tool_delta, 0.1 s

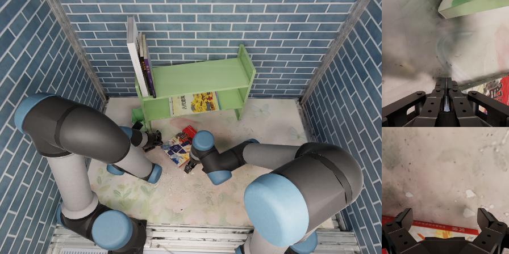R 4 962 434, -11 98 14, -63 4 -78, 85. L -176 976 553, 40 85 35, 63 -53 57, 1. Camera 1000, -1 83 55, 100 2 0

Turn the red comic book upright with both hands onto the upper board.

R495496511500500527501 L500500500500500500499
